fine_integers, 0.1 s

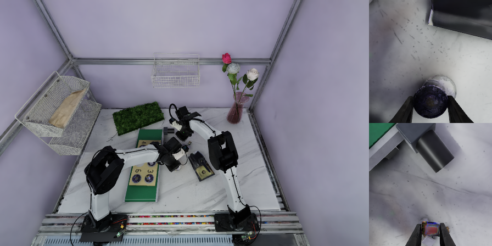R 449 -52 61, 21 22 -95, 75 -66 1, 22. L 286 -9 28, 19 -24 -95, -82 -57 -2, 43. Camera -126 -59 897, 63 -1 -77, -1 -100 0
44858,-5228,6070,-27249,-12380,-4356,2243,28560,-908,2775,26404,-13958,4266,4276

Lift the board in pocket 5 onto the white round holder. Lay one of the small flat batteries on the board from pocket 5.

44856,-5228,6068,-27251,-12401,-4328,1674,27956,-1797,2659,25931,-14233,4351,3718
